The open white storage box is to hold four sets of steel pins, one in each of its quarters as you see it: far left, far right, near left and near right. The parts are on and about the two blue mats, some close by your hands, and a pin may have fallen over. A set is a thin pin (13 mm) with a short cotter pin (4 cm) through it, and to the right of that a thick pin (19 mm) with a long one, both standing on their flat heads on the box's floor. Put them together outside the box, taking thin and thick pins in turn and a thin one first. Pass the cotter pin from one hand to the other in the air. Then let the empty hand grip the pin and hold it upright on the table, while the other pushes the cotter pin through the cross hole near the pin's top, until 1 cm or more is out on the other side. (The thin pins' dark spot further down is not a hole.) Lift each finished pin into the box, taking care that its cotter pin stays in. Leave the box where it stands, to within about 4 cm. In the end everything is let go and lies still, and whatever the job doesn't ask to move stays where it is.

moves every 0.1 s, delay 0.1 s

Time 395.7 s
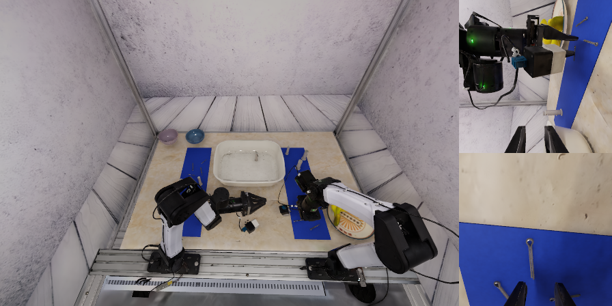C549 R575705338498600504492496600023 L533683344599505514495600499015

R506507489495498497500
R505506489495498497500
R505506489495498497500
R505506489495498497500
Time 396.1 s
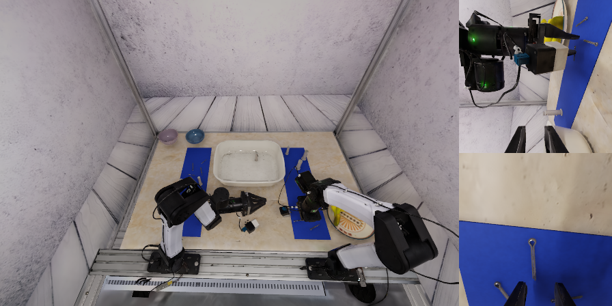C549 R575706337498600504491496599023 L533683344599505514495600499015

R505506490495499498500
R504504491495499498500
R503503493496500498500
R502503494497500499500
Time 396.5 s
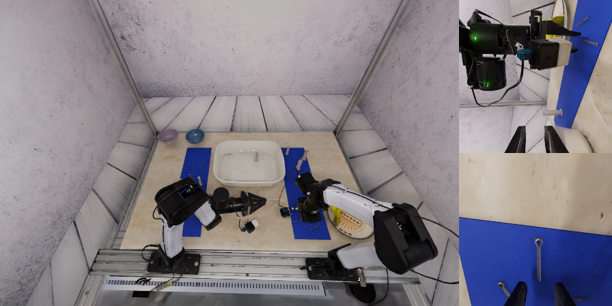C549 R576707336500600502489498599023 L533683344599505514495600499015

R501502496
R501501498
hold
hold
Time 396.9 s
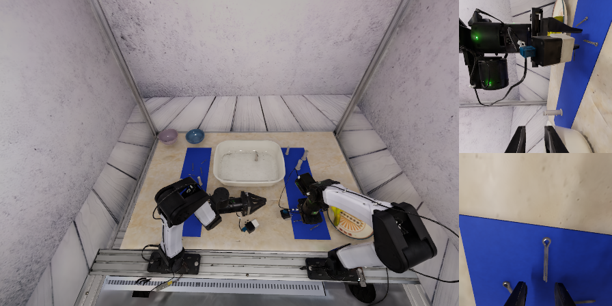C549 R576707334501600500489500599023 L533683344599505514495600499015

hold
R499505503
R498509505500499500500
R498512505
R497511506
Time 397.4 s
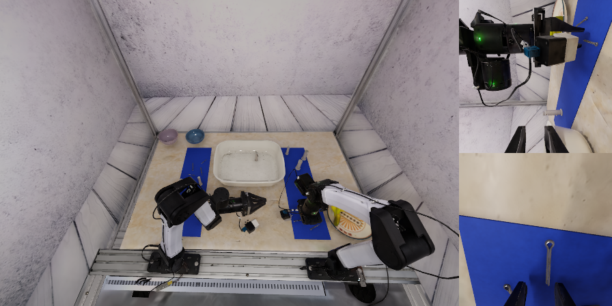C549 R577709334501600497489503599023 L533683344599505514495600499015

R498509507
R497508507503500501500
R498507507503500501500
R498506507503500501500
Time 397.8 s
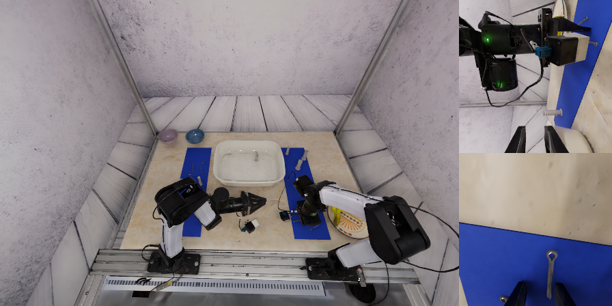C549 R577712334502600497489504599022 L533683344599505514495600499015

R498505507503500501495
R498505506503500501495
R498505506502500501495
R498505504502500501495
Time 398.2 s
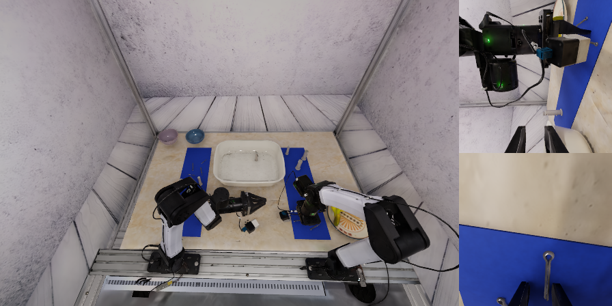C549 R577712335502600498489503599017 L533683344599505514495600499015

R498505504502500501495
R498505503501500501495
R498505502501500501495
R498504501500500501495
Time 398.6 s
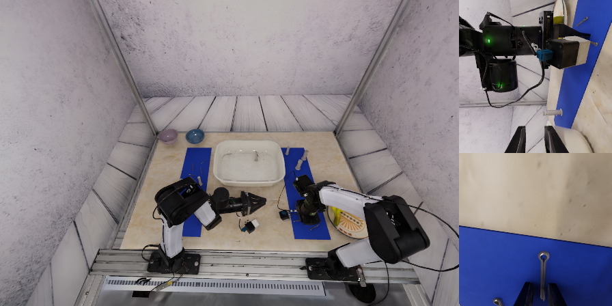C549 R576712335502600499489501599010 L533683344599505514495600499015

R498504500500500501495
R499504498499500501495
R499504498
R499504498
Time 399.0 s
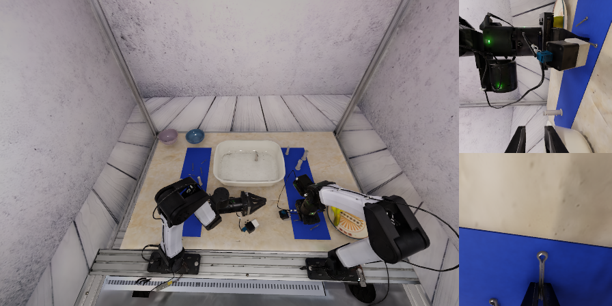C549 R576712336502600500489500599003 L533683344599505514495600499015

R499504498
R498504498499500501508
R498497498
R499489498
R499477498
R499465498
R491455508501499503500
R484451516502499504500
R484460514500499504500
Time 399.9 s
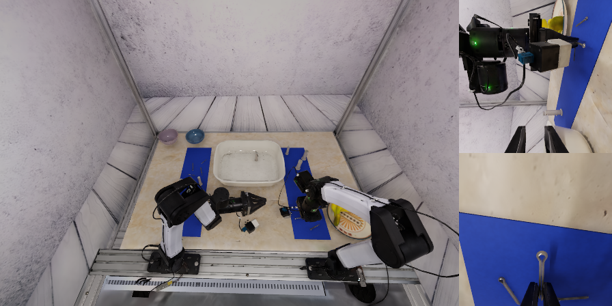C549 R576705337502600500489501599003 L533683344599505514495600499015

R482463511498500503500
R481464510497500503500
R482466509497500503500
R482464511498501504500 L515500501500500499500
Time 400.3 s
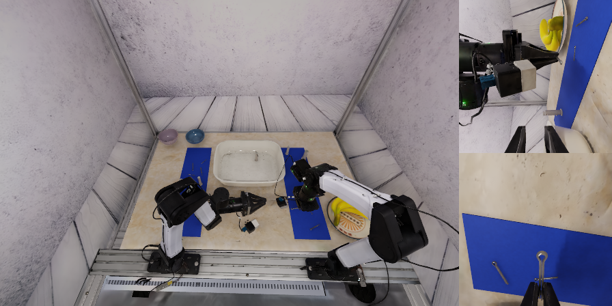C549 R571694343499600500486500599003 L533683344599505514495600499015

R483465509498501504500 L527500503
R483466509498501503500 L533499505500500498500
R487474505499501503500 L523500504
R493483499498502502500 L517503505
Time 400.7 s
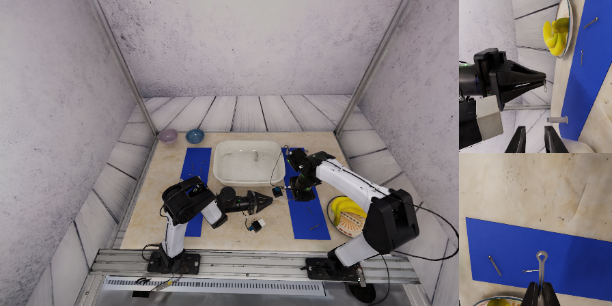C549 R566686348497600500485500599003 L541682345599502512498600501015

R497490495498502502500 L515504505
R496491497 L518503504499498500500
R495491500 L516504503
R495491500 L513505503
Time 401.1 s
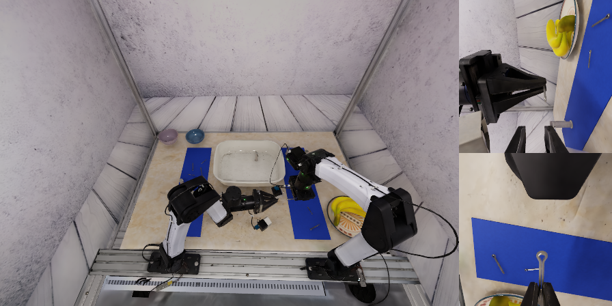C549 R565685348497600498486502599003 L546682346599501513499600501015

R496492501 L510504503
R497494500 L510503503
R498496500 L510504503
R499498500 L510505502
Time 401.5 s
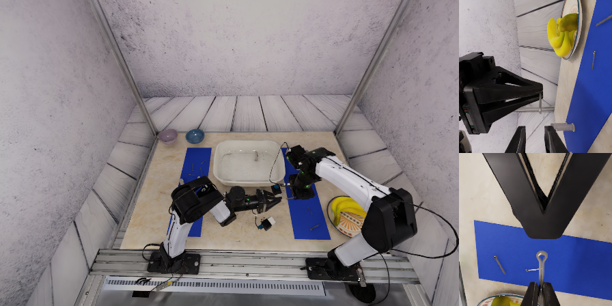C549 R565683348496600498487502599003 L549681347599500513500600502015

L508505502
L505505501
L502505501
L501505500
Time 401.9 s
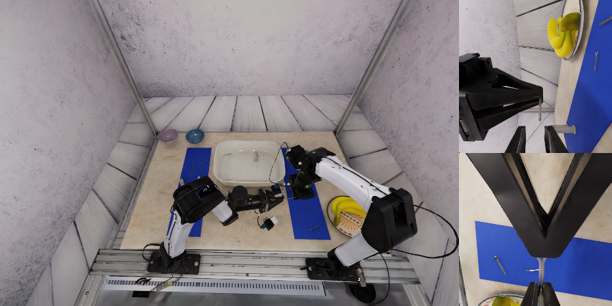C549 R564683348495600497487502599003 L551682347599500513499600502015

L501505500
L501505500
L501504500
L501503500
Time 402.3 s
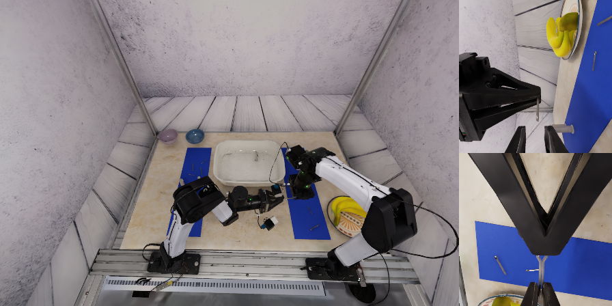C549 R564683348495600498487502599003 L551682347599501514499600501015

hold
hold
hold
hold
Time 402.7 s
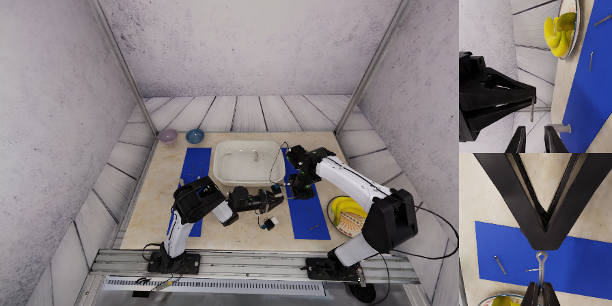C549 R564683348495600498487501599003 L552683347599502514498600500015

hold
L505499500
L509499500
L511499499
L506500499
L505501501
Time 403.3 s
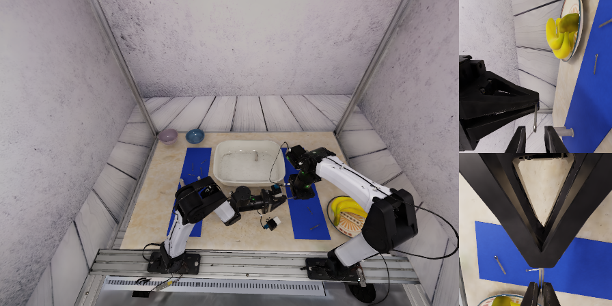C549 R564683348495600498487501599003 L554682347599501514498600500015

R500500501500500500508 L506502502
L508501502
L506501501
L504501501
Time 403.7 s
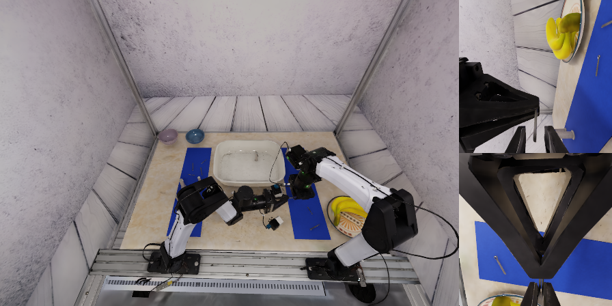C549 R564683348495600498487501599003 L557682347599502514498600500015

L503501501
L502501501500500500494
L501501500500500500494
L500501500500500500491
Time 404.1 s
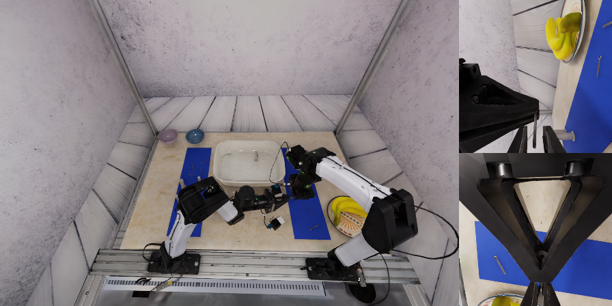C549 R564683348495600498487501599003 L557683347599502514498600500011

L500500500500500499493
hold
hold
hold
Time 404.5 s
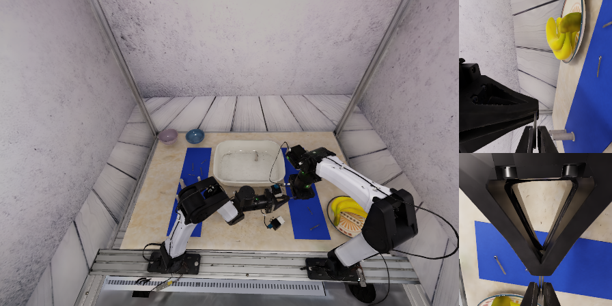C549 R564683348495600498487501599003 L558683347599501514498600500003

hold
hold
hold
hold
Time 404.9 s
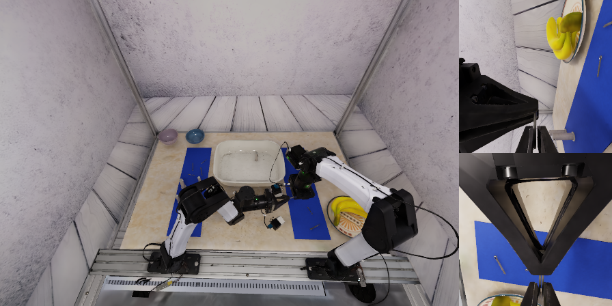C549 R564682348495600498487501599003 L558683347599501514499600500003

hold
R500500500500500500514
R500500500500500500511
R500501499500500500506
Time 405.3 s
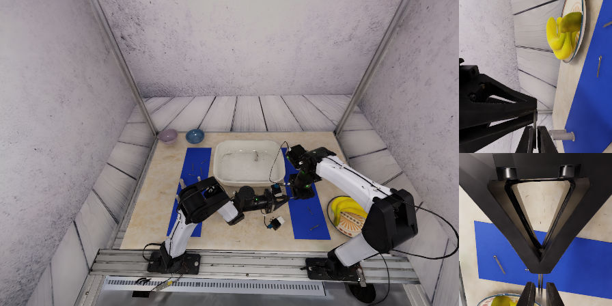C549 R564682348495600499487501599012 L558683347599501514499600500003

R500502498
R501502498
R501502498
R502497499
R504492499
R506485499
R507479498
R516476506500507502505
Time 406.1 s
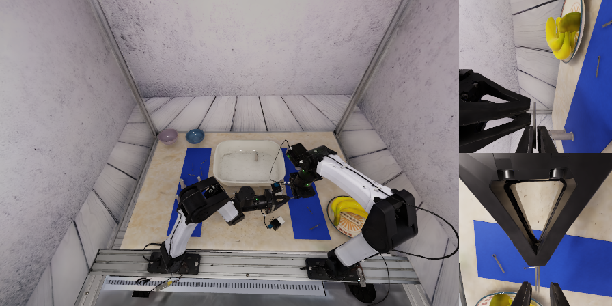C549 R564680349495600500487500599015 L558683347599501514499600500003

R524476513501514504505
R523482511500513503500
R520487517501514504505
R518492522500515505505
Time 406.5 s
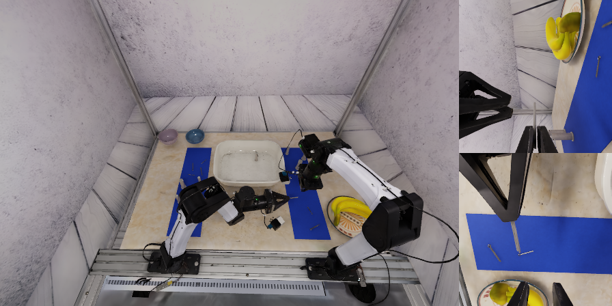C549 R571673354492600504500496600020 L558683347599501514499600500003

R515495522500515506500
R517499528500517506506
R514501532501517506506
R512500534503516506500
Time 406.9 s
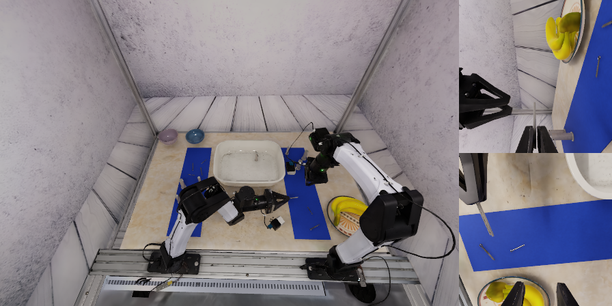C549 R577672362488599507515495599028 L558683347599501514499600500003

R512502538504517506505
R513502540504518507505
R512502540504517507500
R512504543504518507506
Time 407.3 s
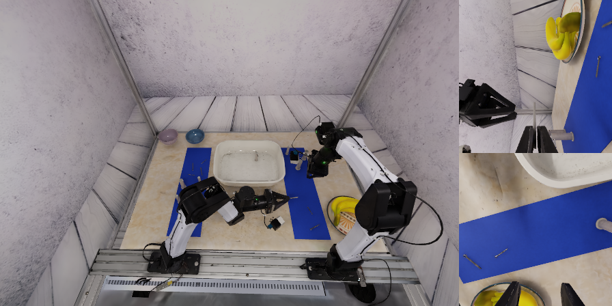C549 R582672373484598512531494595034 L558683347599501514499600500003

R512506543504518507506
R511505542504517507500
R512507543504518507500
R512508544505519507500
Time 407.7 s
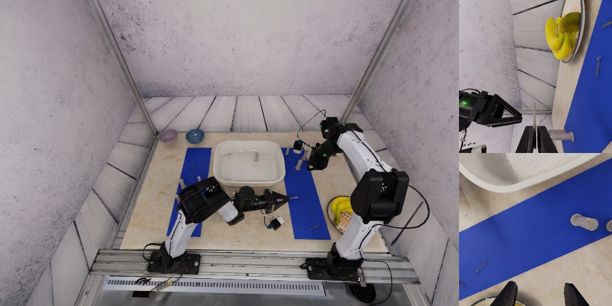C549 R587675385481597517547493588039 L558683347599501514499600500003

R511508542505518507500
R511510544505519507500
R512510547505520507500
R511509544505519507500
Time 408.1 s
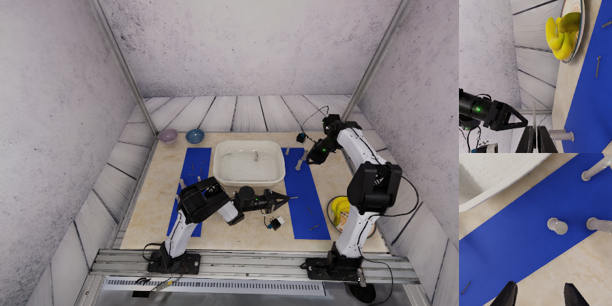C549 R591678396480595523561494579039 L558683347599501514499600500003

R512512545505520507500
R512513545505521508500
R511512542505519507500
R511514541505519507500
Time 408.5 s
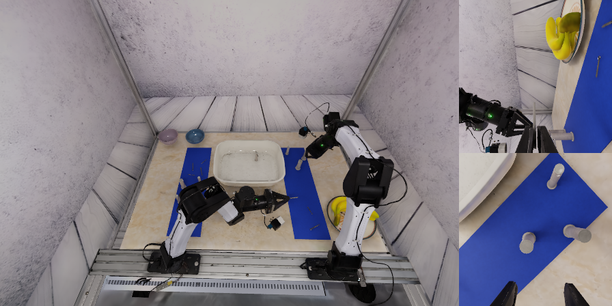C549 R594682408479593530575495566039 L558683347599501514499600500003

R510514537505518507500
R509512535506517506500
R507510530505515505500
R506509525505513505500
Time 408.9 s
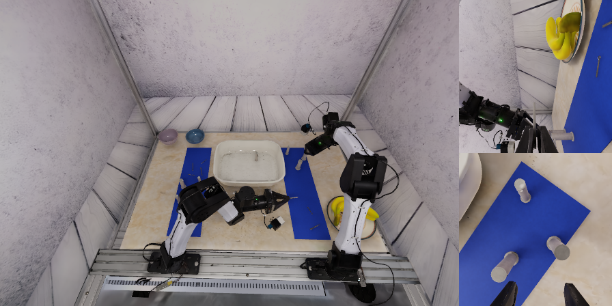C549 R597687417480591535584498554039 L558683347599501514499600500003

R506509523505512504500
R505510519505511504500
R505512517504510503500
R505514513502510503500
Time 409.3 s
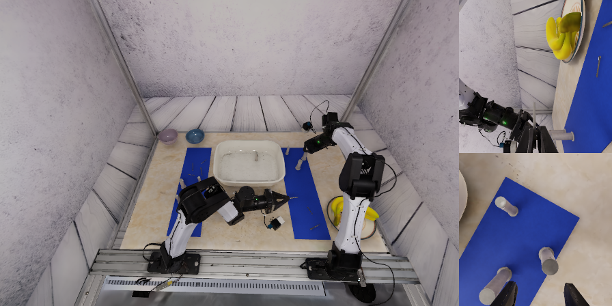C549 R598688422481589541589499545039 L558683347599501514499600500003

R505517511501509503500
R505518510501509503500
R505519509501508502500
R505516508501507501500
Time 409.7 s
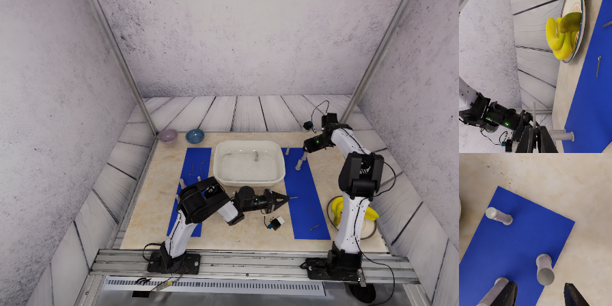C549 R598690424481588544592500539039 L558683347599501514499600500003

R505513507500505501500
R505511506500504500500
R505511505500503500500
R505509505
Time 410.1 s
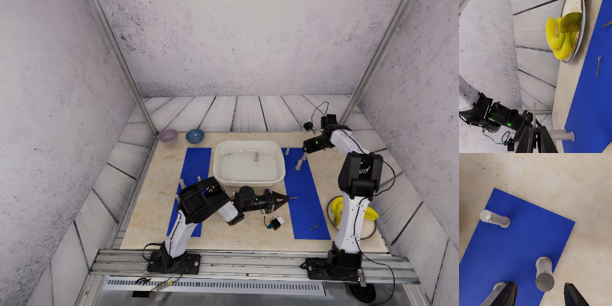C549 R598691424481588544593502537039 L558683347599501514499600500003

R505508505
R504508504
R503506502
R502504500
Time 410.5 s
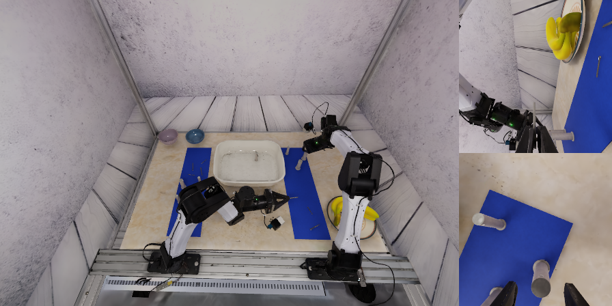C549 R599693426481587545594502535039 L558683347599501514499600500003

R501502499
hold
hold
hold
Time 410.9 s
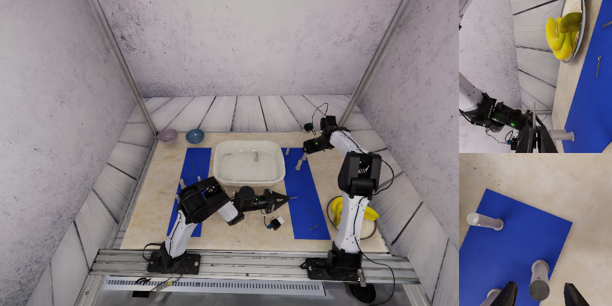C549 R599694426482588545594501535039 L558683347599501514499600500003

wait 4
R500498500
R500498500
R500501498500498500500
R501504495500496500500
R500508495500496500500
R500508497501497500500
R499504501503497500500
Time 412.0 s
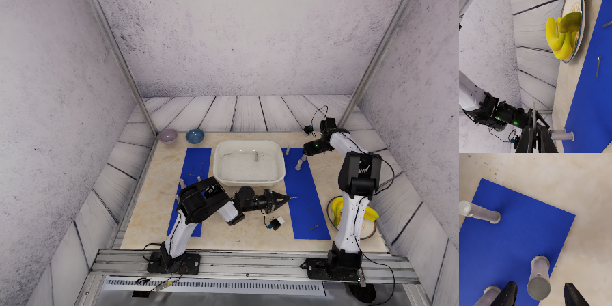C549 R600697424482589542594502535039 L558683347599501514499600500003

R498500504504497500500
R498499504504497500500
R498499504503497500500
R498500503503497500500
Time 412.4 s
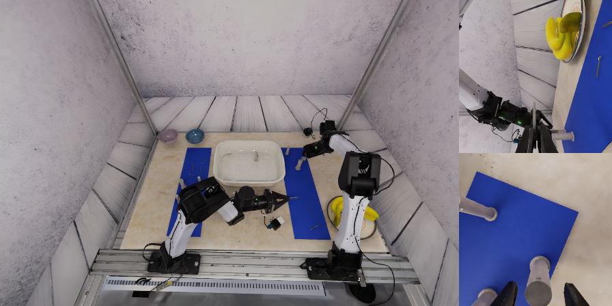C549 R600700423482589543593501535039 L558683347599501514499600500003

R498500503502498501500
R497502502
R497500502
R497500502
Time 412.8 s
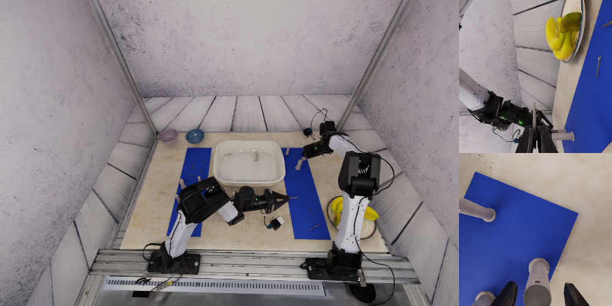C549 R600701424483588544593501536039 L558683347599501514499600500003

R497500501
R497500501
R497500501
R497500501
R497500500
R498500500
hold
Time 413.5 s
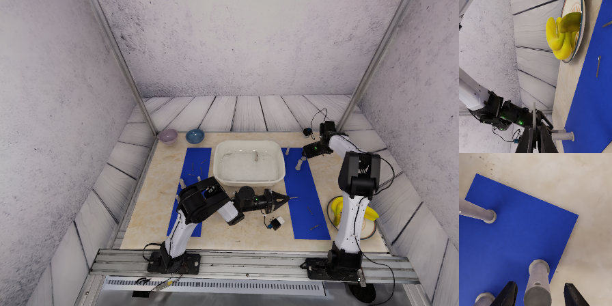C549 R600700424482588544593501536039 L558683347599501514499600500003

hold
hold
hold
hold
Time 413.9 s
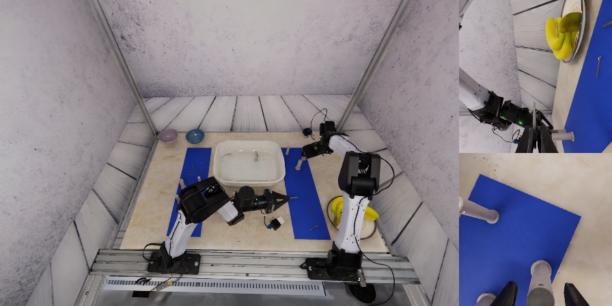C549 R600700424481588544593502537039 L558683347599501514499600500003

R500501500500500499492
R500501500500500499492
R500501500500500499484
R500501500500500500484
R500501500500500500484
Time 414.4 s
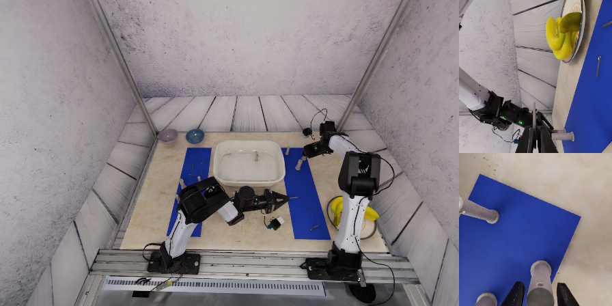C549 R600700424481588544593501537023 L558683347599501514499600500003

R500500500500500499487
R501500500500500499492
R501501500500500500492
R501494500500500500492 L493513501500507501498
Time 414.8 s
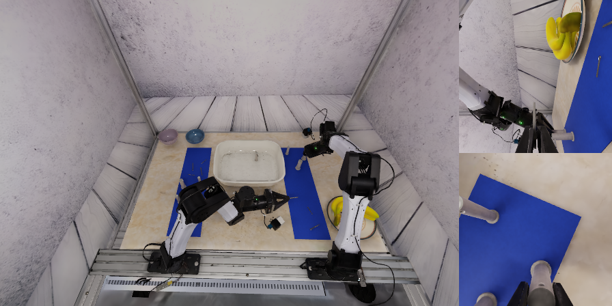C549 R600700424481588544593501538019 L558683347599501514499600500003

R500486500 L485525502500514502498
R501486500 L485527501500514502498
R503485485500495500490 L483536501499516503498
R506483471501490500490 L484536496499519502498
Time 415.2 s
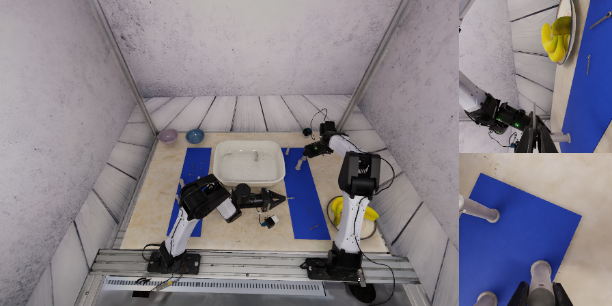C549 R600700424481588544592501538019 L554687349600502506498600500003

R508483462501488500490 L485533494500520501498
R506480453499486500490 L489523497500515500498
R500479452500484500490 L495512496501510499498
R494477456502483501490 L499505495501506499498
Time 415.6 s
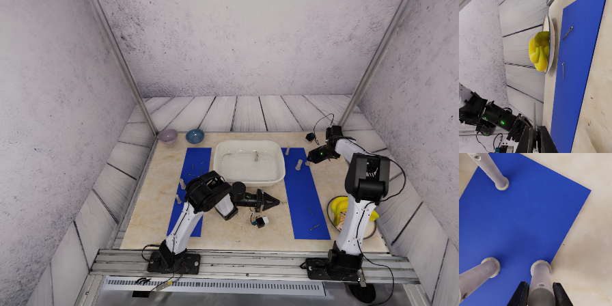C549 R603700413477589541588501547019 L550695349600504492496600499003

R487475456502482502490 L500506497501504500498
R484473457503482502490 L500509499
R484471462505483503490 L500509500
R482470461505482503490 L500509501
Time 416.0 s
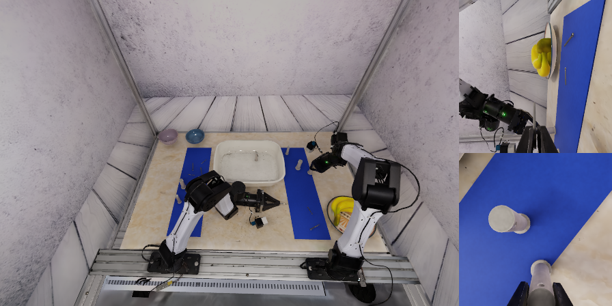C549 R601700398472590533580503560019 L550694348599503488497600501003

R481469462506482503490 L499507501
R480471463506483503490 L499504502
R477472462505483504490 L499501502
R475474461505483504490 L500501502
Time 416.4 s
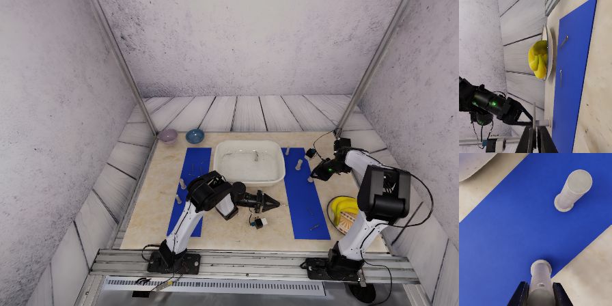C549 R597697385467590529570503572019 L550696347599504487496600500003

R475476462505484504490
R473477461504483504490
R471478460504483504490
R470479462503483504490
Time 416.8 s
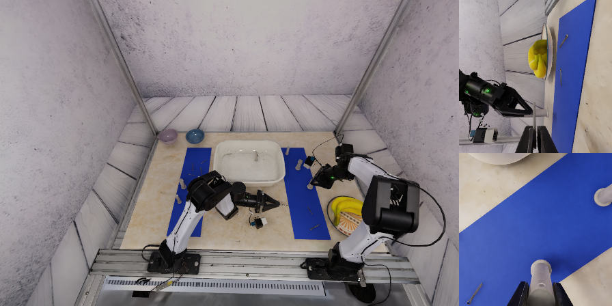C549 R592694374463589526559501581019 L550696347599504487496600500003

R468481460503483505490
R468482460502482505490
R468484461502483505490
R467487460501482505490
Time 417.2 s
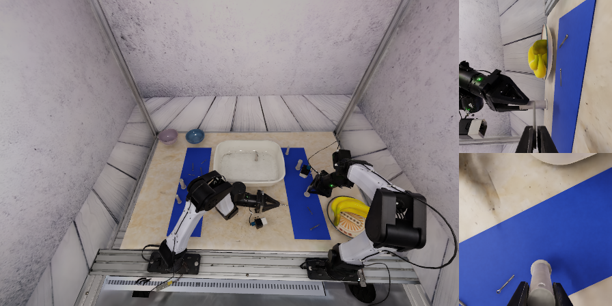C549 R585693362460589520545500589019 L550696347599504487496600500003

R467490459501482505490
R470491462500483505490
R472498466500482505490
R476502472500483506490
